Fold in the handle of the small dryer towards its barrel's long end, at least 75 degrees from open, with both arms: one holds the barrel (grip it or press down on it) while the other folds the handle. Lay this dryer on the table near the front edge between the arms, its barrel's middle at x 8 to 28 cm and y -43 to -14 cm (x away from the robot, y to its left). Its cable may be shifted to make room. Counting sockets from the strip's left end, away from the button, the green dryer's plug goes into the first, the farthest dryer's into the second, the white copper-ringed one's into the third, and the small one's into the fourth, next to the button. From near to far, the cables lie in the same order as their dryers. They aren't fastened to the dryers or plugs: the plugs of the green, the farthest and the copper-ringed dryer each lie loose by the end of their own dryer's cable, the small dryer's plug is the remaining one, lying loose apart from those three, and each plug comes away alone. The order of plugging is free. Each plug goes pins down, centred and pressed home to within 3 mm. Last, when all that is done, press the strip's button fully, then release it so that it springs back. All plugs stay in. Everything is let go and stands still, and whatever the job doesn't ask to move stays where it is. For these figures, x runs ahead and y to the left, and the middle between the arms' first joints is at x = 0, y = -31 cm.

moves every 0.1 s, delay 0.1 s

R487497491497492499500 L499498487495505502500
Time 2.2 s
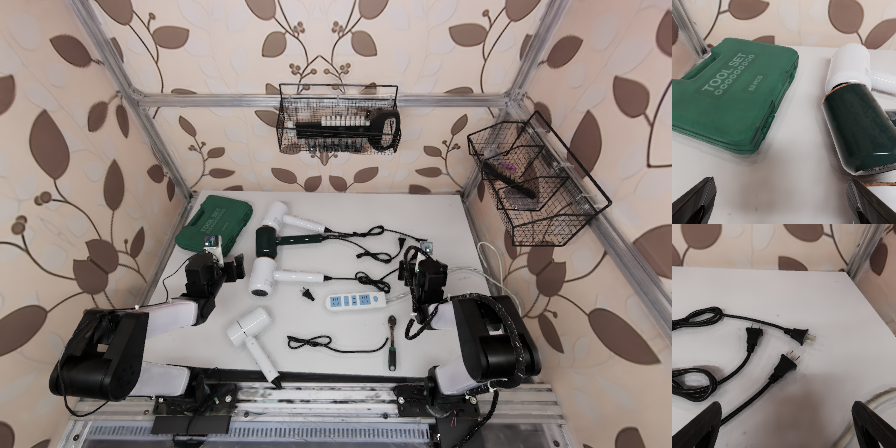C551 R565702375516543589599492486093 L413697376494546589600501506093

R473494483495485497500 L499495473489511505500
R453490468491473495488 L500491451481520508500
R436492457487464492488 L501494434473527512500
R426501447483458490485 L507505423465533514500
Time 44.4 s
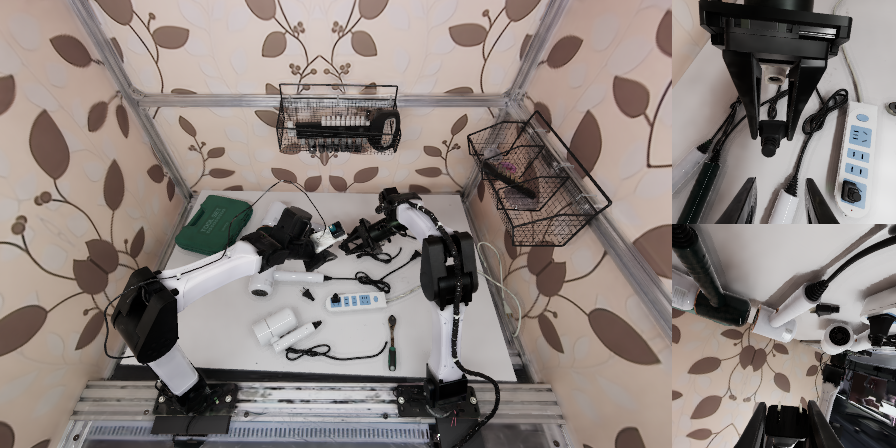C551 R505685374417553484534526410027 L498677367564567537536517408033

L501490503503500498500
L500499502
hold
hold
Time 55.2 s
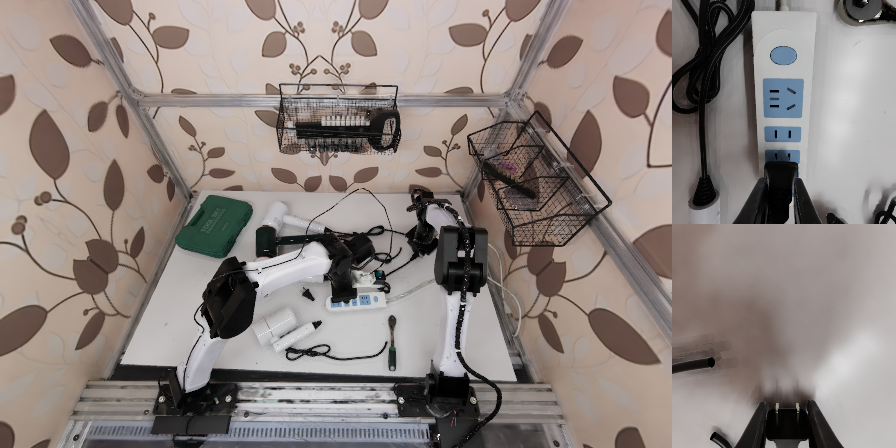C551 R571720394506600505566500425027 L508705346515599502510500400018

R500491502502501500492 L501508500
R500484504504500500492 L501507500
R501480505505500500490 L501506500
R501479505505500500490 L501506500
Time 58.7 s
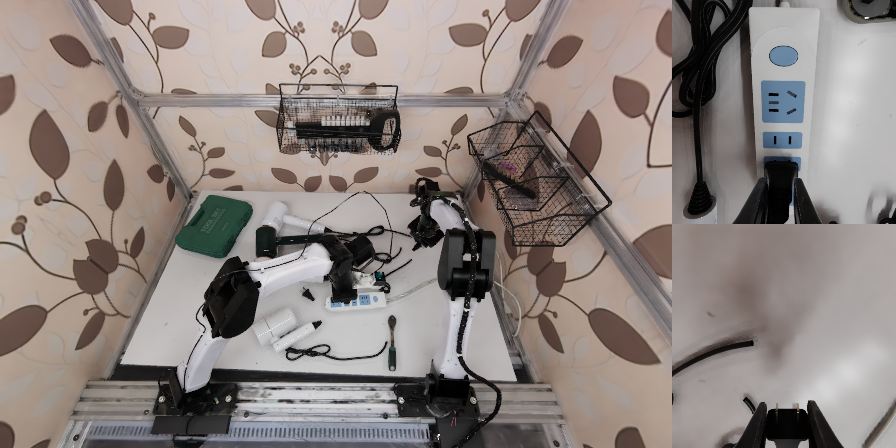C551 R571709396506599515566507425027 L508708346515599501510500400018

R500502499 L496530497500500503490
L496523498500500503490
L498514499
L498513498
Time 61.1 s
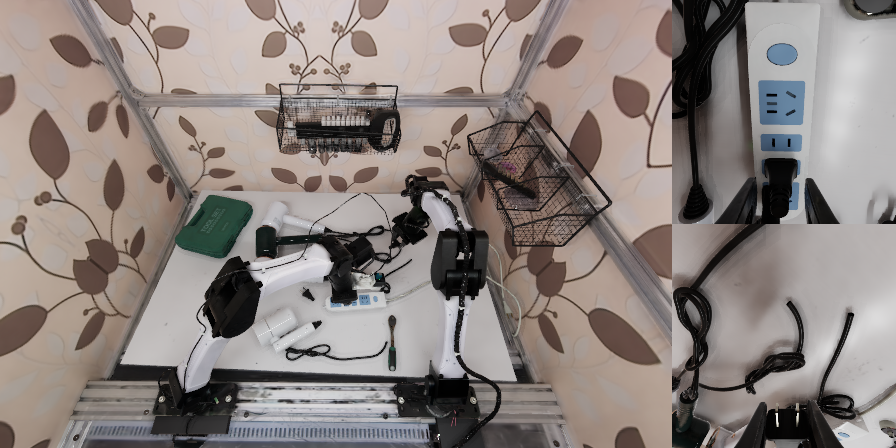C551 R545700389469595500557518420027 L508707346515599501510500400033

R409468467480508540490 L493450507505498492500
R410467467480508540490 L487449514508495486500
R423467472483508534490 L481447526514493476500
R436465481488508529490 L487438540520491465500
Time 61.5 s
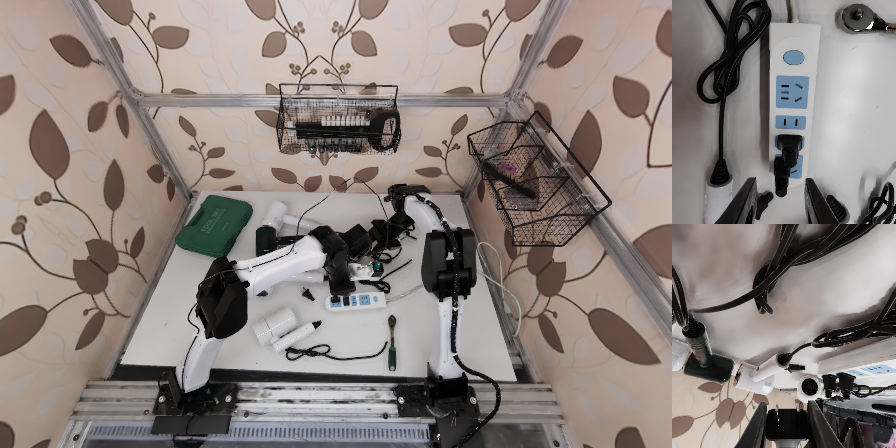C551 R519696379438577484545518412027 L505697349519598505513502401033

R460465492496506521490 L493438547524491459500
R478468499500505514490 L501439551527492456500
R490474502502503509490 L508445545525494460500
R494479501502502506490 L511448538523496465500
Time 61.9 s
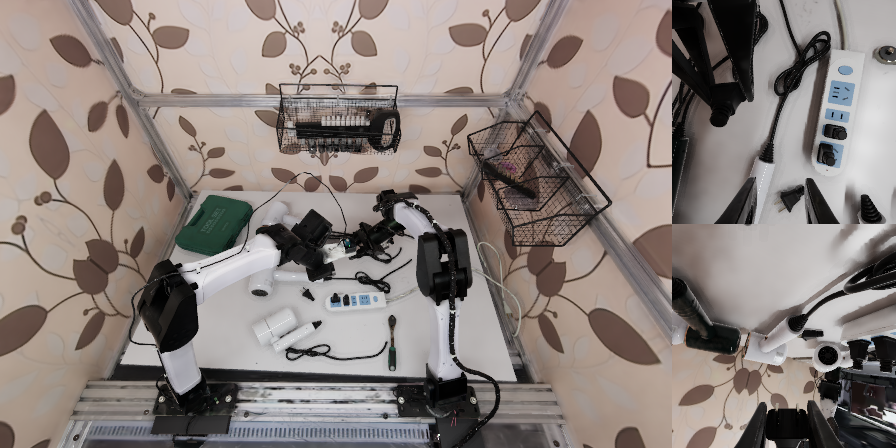C551 R507692375425563481537517409027 L496687361545586525528513405033

R496481499502501505490 L515453526518499474500
R497482499502501504490 L515459515513501481500
R497484499502500503490 L513464507510502486500
R498489499 L509469502507502490500
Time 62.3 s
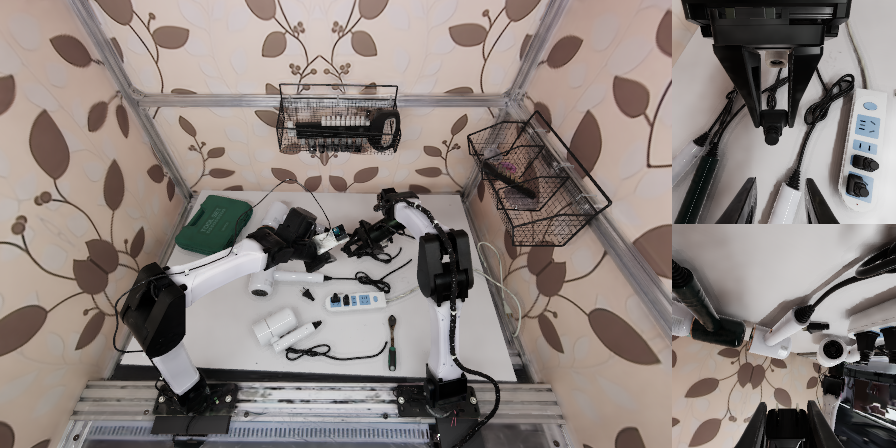C551 R506689376423561483535519408027 L497682368559572536534518408033

R499496499 L506473501506501492500
L505474500506501493500
L504478500505500494500
L503486500503500496500
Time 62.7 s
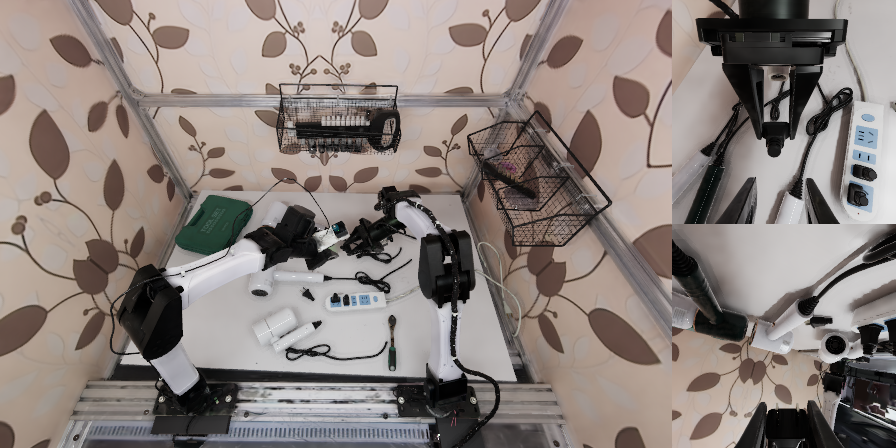C551 R506687376422560484535520408027 L499677369563568538534520408033

L502496499
L501503499
L500504499
L500504499
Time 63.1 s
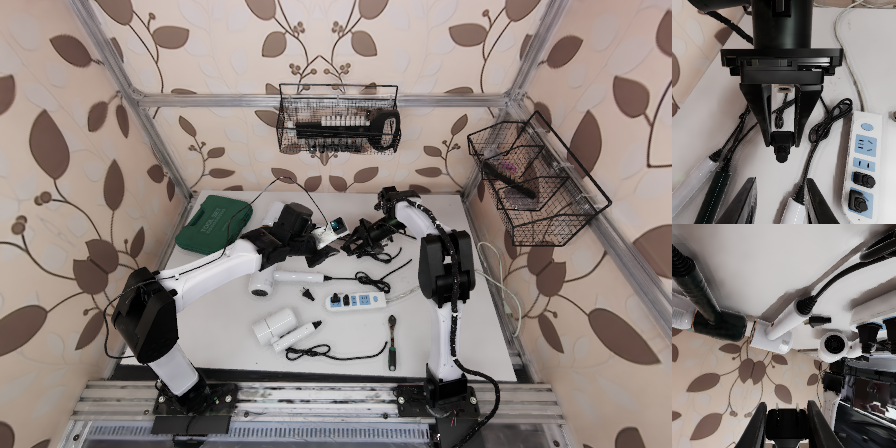C551 R506687375422560483535520408027 L499674369565565540535521409033

L500504499
L500503499
L499503500
L499503500
L499503500
L500503499
L500503499
L506509503500500499500
L511514507501500498500
L512514508
L513514509501499497500
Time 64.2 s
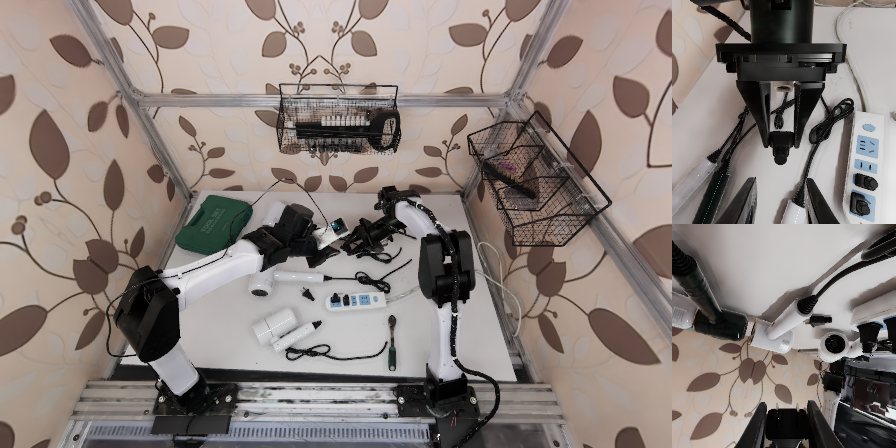C551 R506687375422560483535520408027 L500676370565565540536520409033

L514509508502499497500
L513506508502499497500
L512507508502499497500
L510506509502499498500
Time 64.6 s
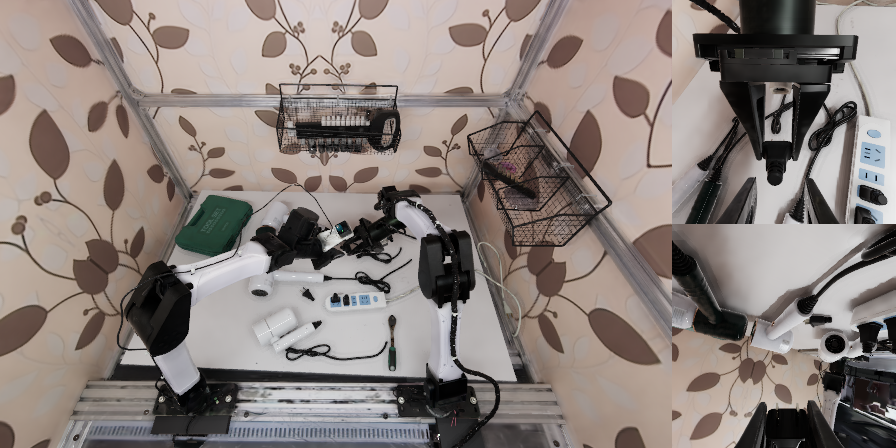C551 R506687375422560483535520408027 L503680371566564540536519409033

L509504509503499498500
L508505508
L509504508
L508504508
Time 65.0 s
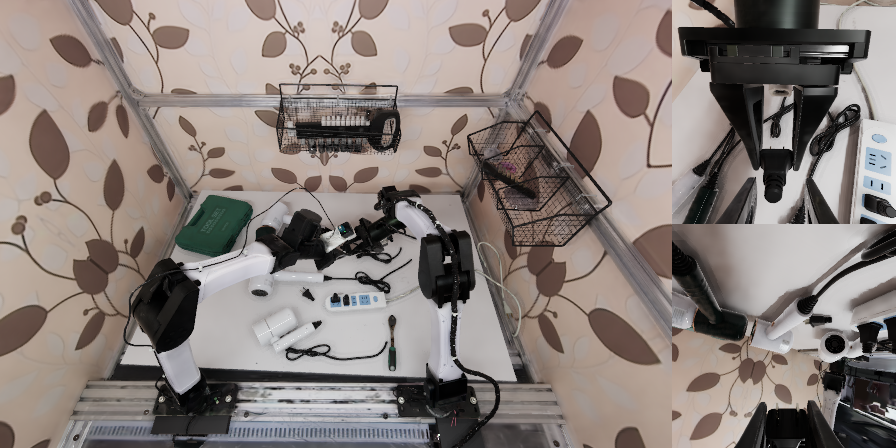C551 R506687375422560483535520408027 L505682372567563540536519409033

L506503507
L505500507
L504498507
L504498506
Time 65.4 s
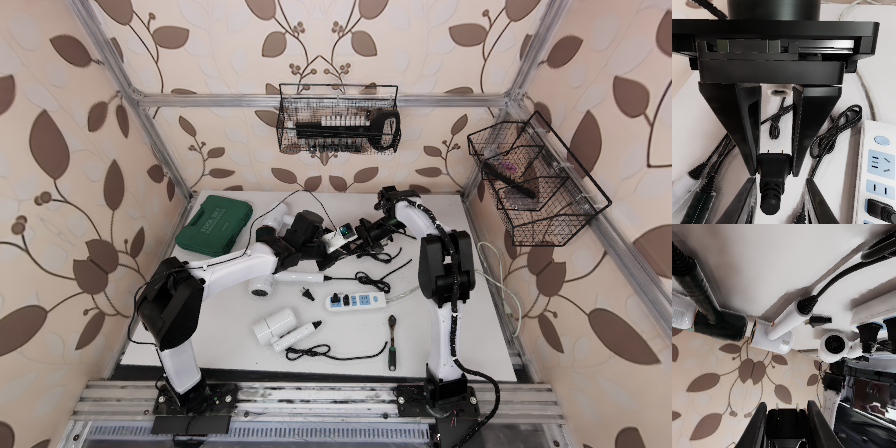C551 R506687375422560483535520408027 L506684373567563540536519409033

L504498506
L504498506
L503498505
L502496504
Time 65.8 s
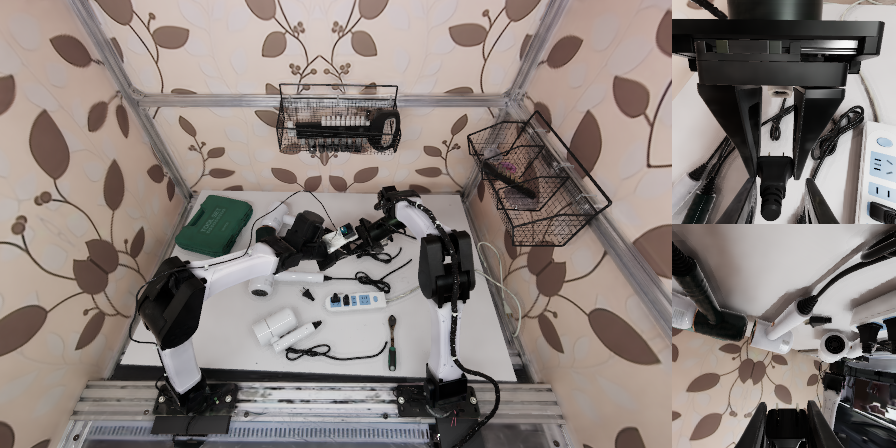C551 R506687375422560483535520408027 L506685373566563540536520409033

L502494504
L502495503
L501496502
hold
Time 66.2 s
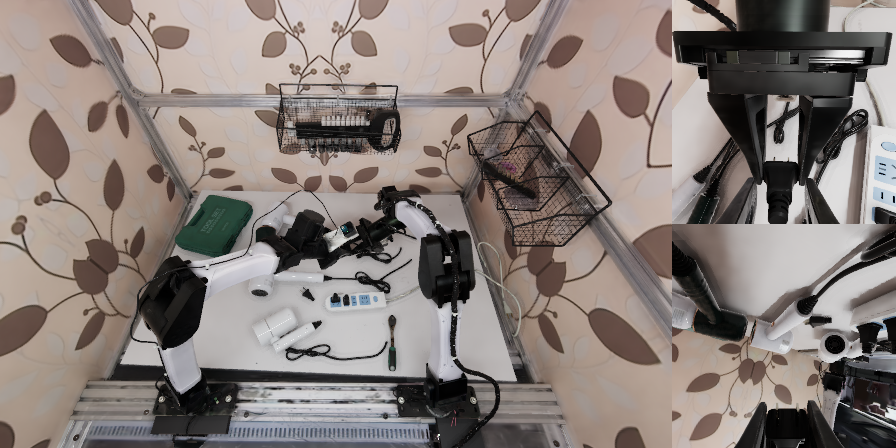C551 R506687375422560483535520408027 L506683374567562542537521410033

hold
hold
hold
L500501499499500501487
L500501499499500501487
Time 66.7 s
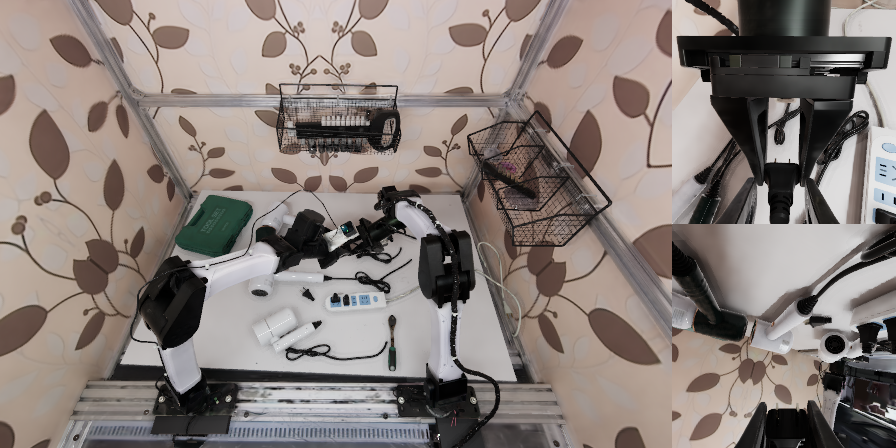C551 R506687375422560483535520408027 L507683374567561542537521410031

L499502499499500501492
L499502499
L499503499
L498502499
L499502499499500500479
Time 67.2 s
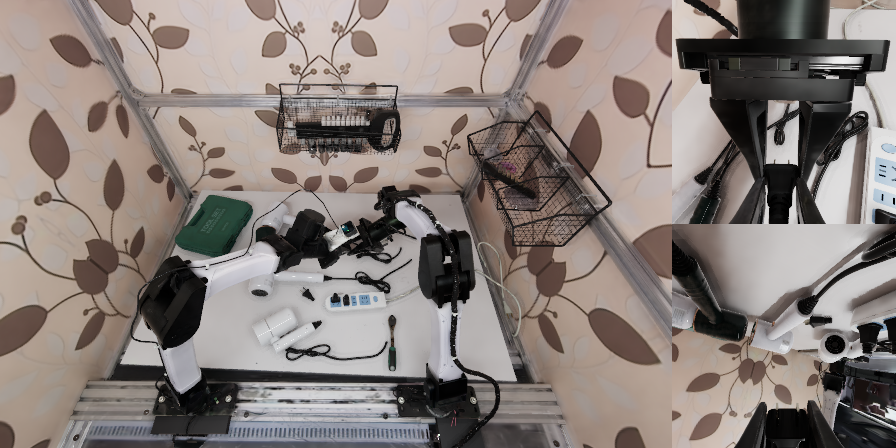C551 R506687375422560483535520409027 L507683374567562542537521410021

L499502499499500500479
L499502499499501500481
L500502499499501500481
L500501498499501500481
L501501498
L500501498
R500500500500500500514 L500501498
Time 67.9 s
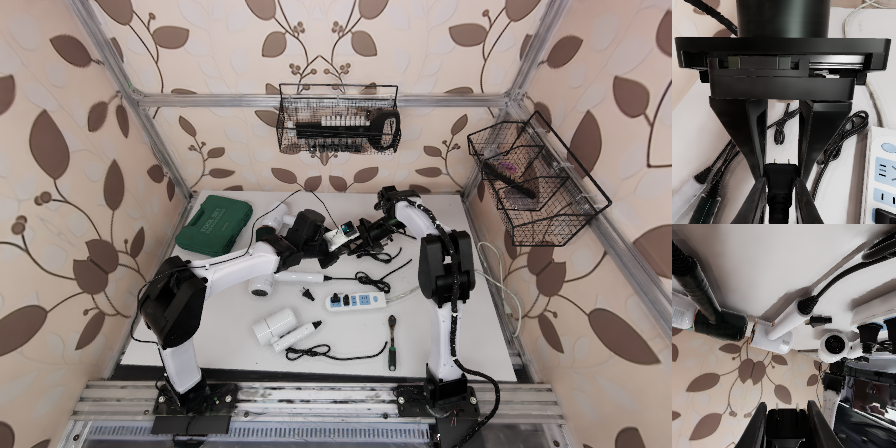C551 R506687375422560483535520409027 L507683374567562542537521410020

R500500500500500500514 L501502498
R500500500500500500511 L501501498
hold
L501496501
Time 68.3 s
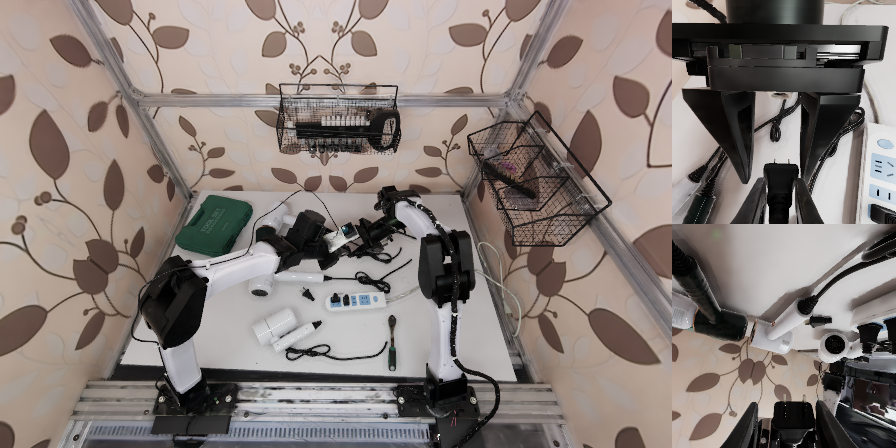C551 R506687375422560483535520409039 L507684373566563540536519409020

L501496502
L501496502
L501496502
R511493502501500500500 L500496495500501503490
R521485504503499499500 L499496489497502508490
R538476506513493494500 L502503476492505518490
R553472508522488488500 L504512462487507526490
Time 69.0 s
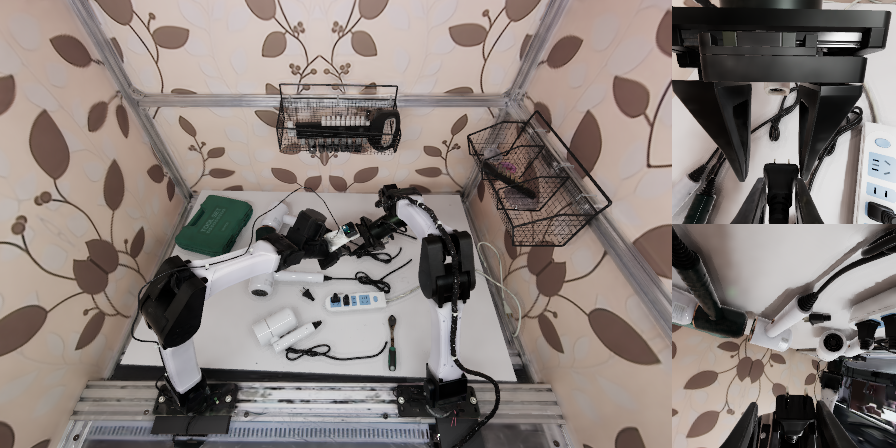C551 R508684376422561483537522410040 L507682373565565539535520409020

R557476506530483483500 L506532447481510535490
R553482501533480480500 L501549439476511542490
R546486495534477478500 L492561442476509545490
R542481495537476478500 L485563446477508546490
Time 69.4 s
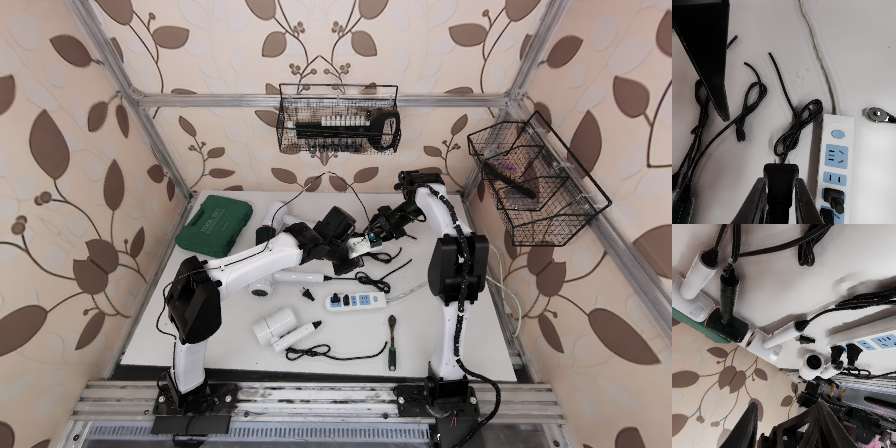C551 R524679380433574493552539424040 L517685361552583522520514403020

R536481497534479481500 L477559458482505538490
R532485499530482484500 L474551470487504530490
R524492504521489489500 L471533481492501520490
R516496504513494493500 L477515493496500513490
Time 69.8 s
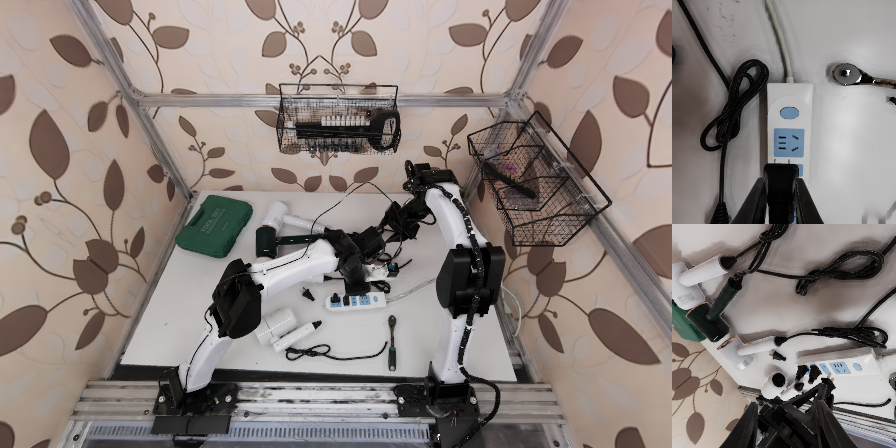C551 R532674378447584504572548451040 L518701348525597503509501400020

R510497504508497495500 L484504498499500507490
R507496502506499497500 L487503499499500506490
R506495501505500498500 L488503499500500506490
R505494501504500499500 L488503500500500506490
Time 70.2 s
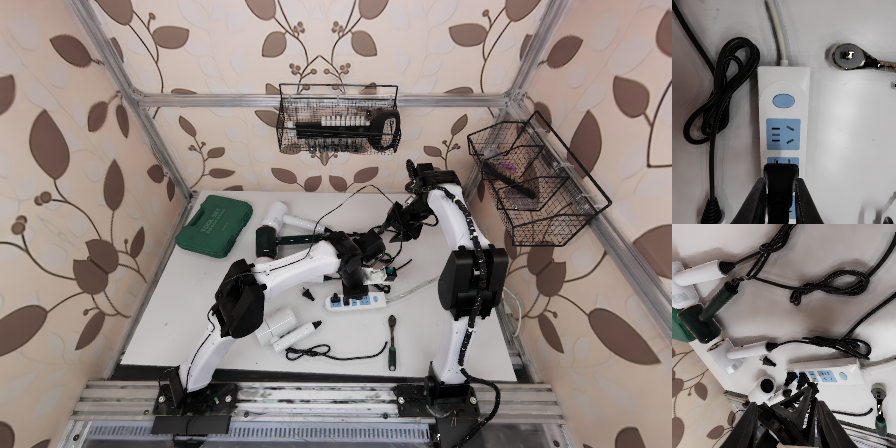C551 R534674379450586506577548457040 L516703347520598502509500400020

R504493501504501499500 L490502500500500505490
R503494501 L493502500
R502496500 L496502501
L498501501
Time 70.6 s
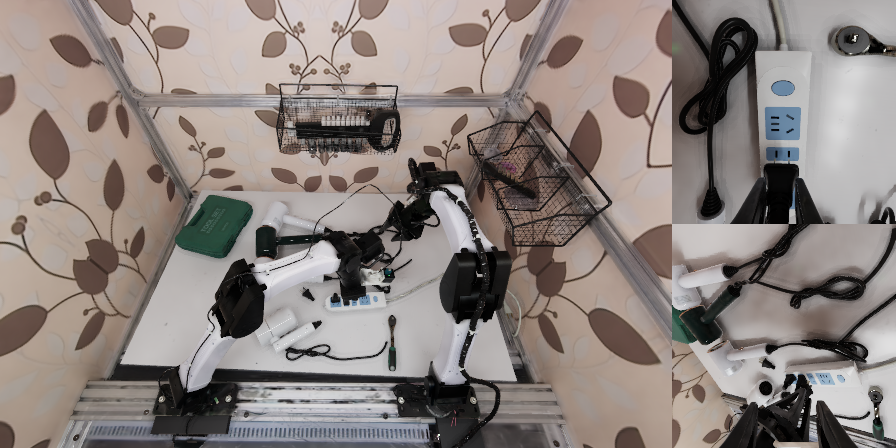C551 R535673379451587510577548459040 L513703347516599502509501400020

hold
R500502500
R499502500
hold
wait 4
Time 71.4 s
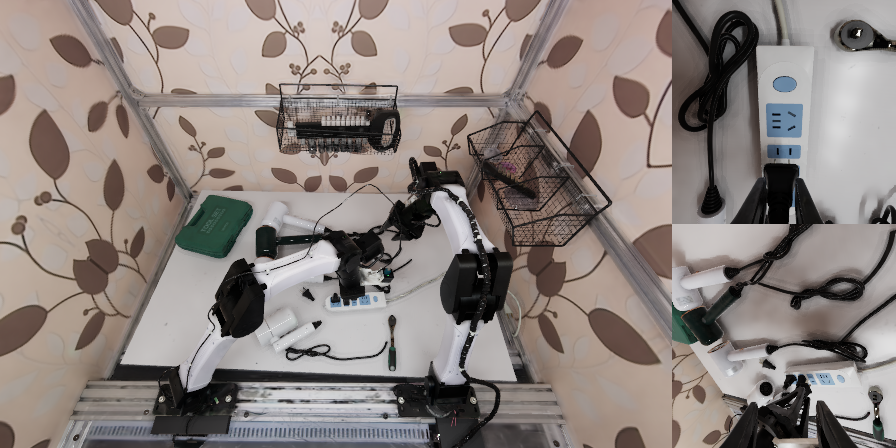C551 R535672379451586510577549458040 L513704347515599502509501400020

hold
L502503499
L502506499500501498490
L503507499
L502507498
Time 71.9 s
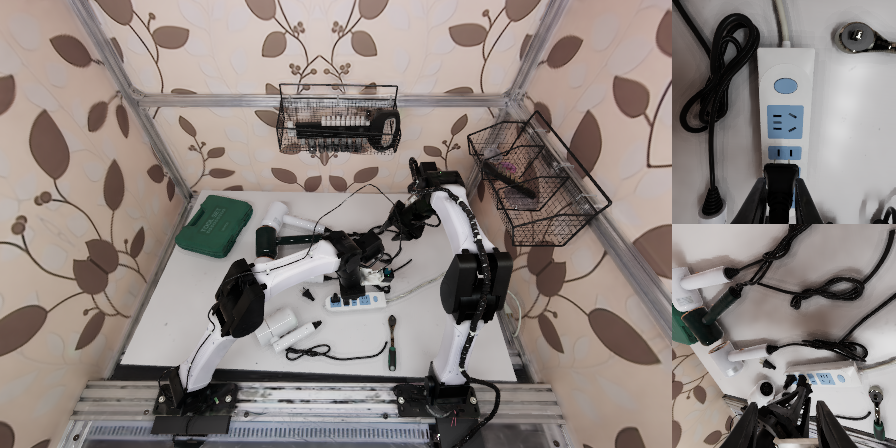C551 R535672379451587510577549458040 L513704347516599502509501400020

L501504497
L500503497
L499503496
L499502497
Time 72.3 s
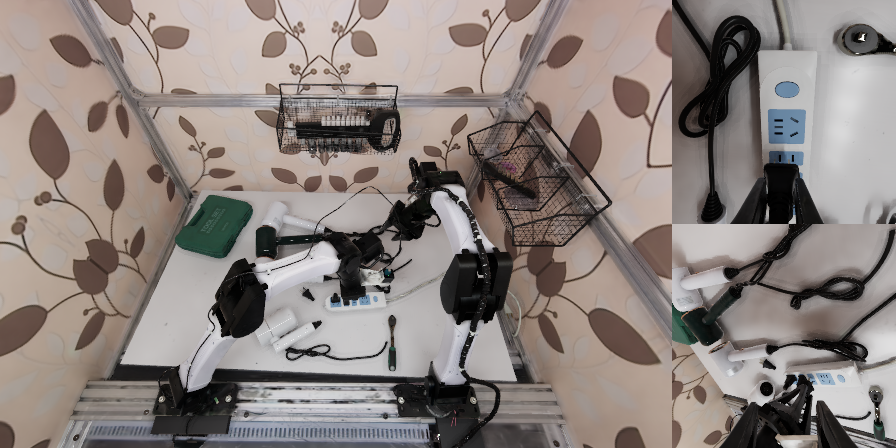C551 R535672379451587510577549458040 L514705347516599503509501400020

L499502496
L500500497
L501498498
L502496499
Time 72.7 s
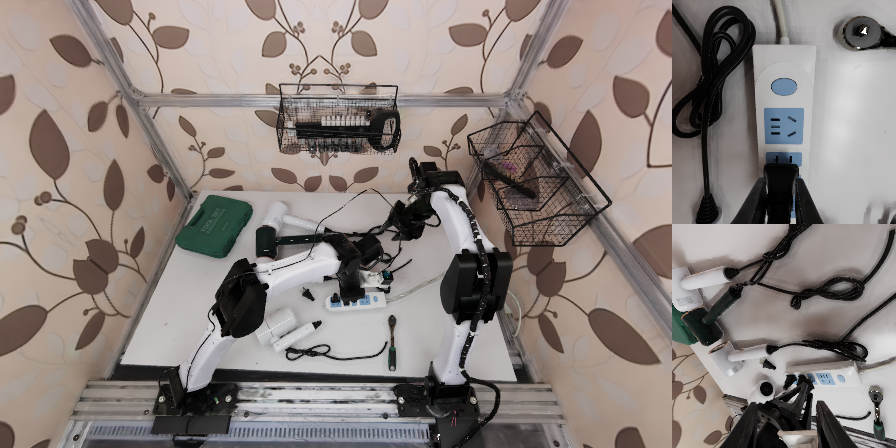C551 R535672379451587510577549458040 L513706347516599502509501400020

L501496499
L501496499
L500496499
L500496500
L500496500
L501496500
L501496500
L500496500
L500499500
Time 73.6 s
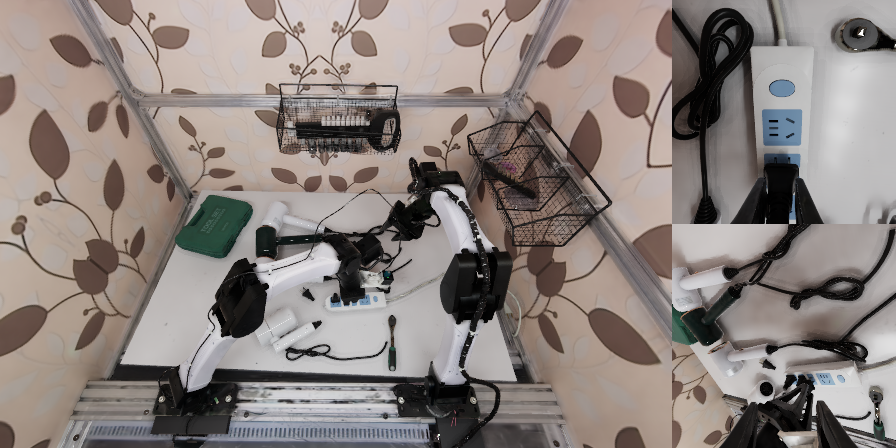C551 R535673379451587510577548458040 L513706347516599501508500400020

L500503499500500501490
L500506499
L499509500
L499512500
L499512500
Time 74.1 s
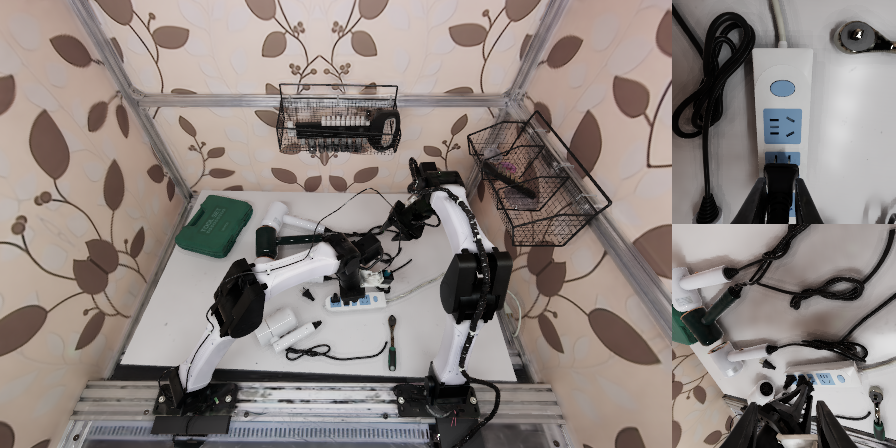C551 R535673379451587510577548458040 L513706347517599502508500400020

L499510500
L500507501
L500507501
L500507501
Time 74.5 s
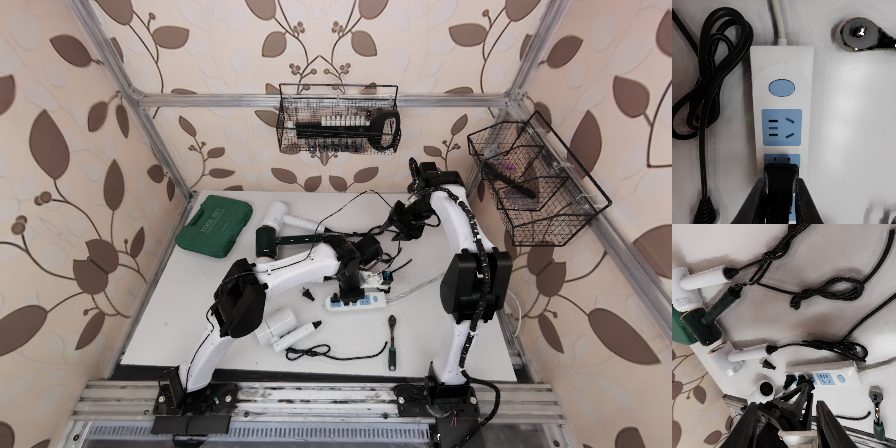C551 R535673379451587510577548458040 L513707347517599502508500400020

L500507500
L500507501
L499507501
L499507501
L499506500
L499506500
L499506500
L499505500
L499503500
hold
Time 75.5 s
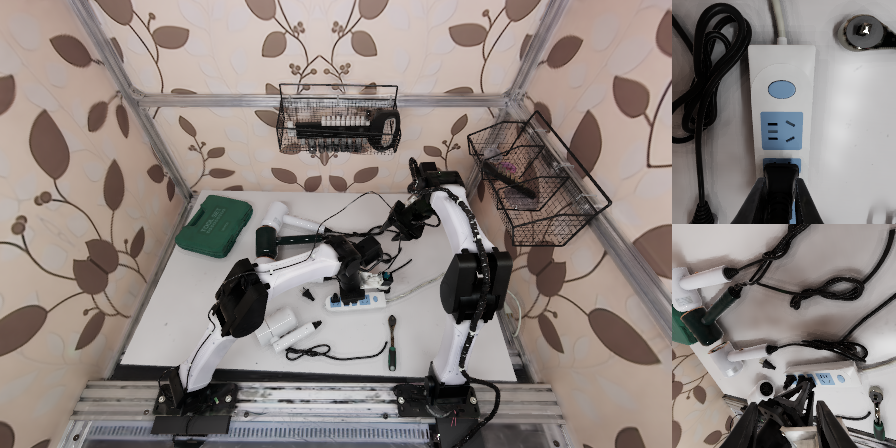C551 R535673379451587510577548458040 L513708347516599501508500400020

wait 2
L499511499
L498523499500499501490
L497527499
L496530498499499503490
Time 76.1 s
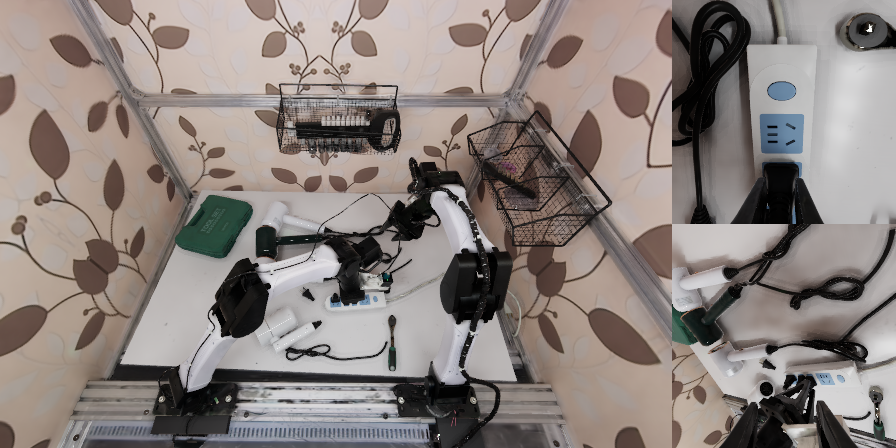C551 R535673379451587510577548458040 L513709347517599502508500400020

L497523499499499503490
L498514499
L498514500
L498514500
L498514501
L498514501
L498514500
